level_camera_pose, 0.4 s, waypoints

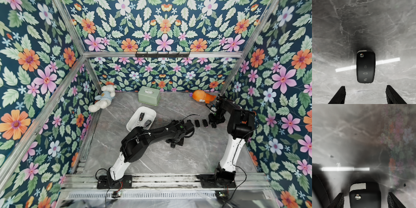R 459 881 521, 0 100 -2, 100 0 1, 54. L 125 831 347, 2 99 17, 98 1 -20, 56. Camera 896, 0 78 63, 100 0 0
R615720380500600498600500501054 L531708337502599517598501480056

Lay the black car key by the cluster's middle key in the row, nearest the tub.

R614707377499600495600501501055 L533717338503598517598500478057
